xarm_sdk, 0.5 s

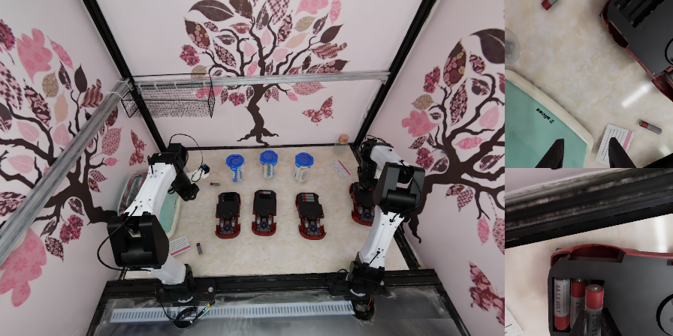R 381 -469 79, -5 -27 -96, -98 21 -1, 13. L 310 304 181, 18 0 -98, -70 -70 -13, 39. Camera -150 49 860, 65 0 -76, -3 -100 -3
right.set_servo_cartesian([380.9, -468.7, 79.3, -179.5, -15.7, -102.0])
right.set_gripper_position(120)
left.set_servo_cartesian([309.9, 303.9, 181.3, -172.7, -7.3, -45.9])
left.set_gripper_position(362)

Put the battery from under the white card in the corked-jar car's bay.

right.set_servo_cartesian([381.0, -467.5, 74.0, -179.4, -15.6, -102.0])
right.set_gripper_position(0)
left.set_servo_cartesian([309.8, 303.8, 181.3, -172.8, -7.4, -45.9])
left.set_gripper_position(359)
